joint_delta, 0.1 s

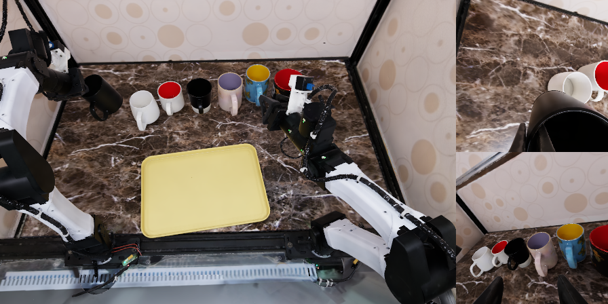R joints 21 55 29 19 -3 21, 330 -169 247, 91 40 -13, 33 -87 -37, 53. L joints 14 96 90 -52 13 0, 419 368 208, 55 -11 -83, 12 -97 20, 10. Camera -167 -45 821, 51 -1 -86, -3 -100 -1

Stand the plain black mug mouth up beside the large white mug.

R460491576265532688501 L475532426590386515490
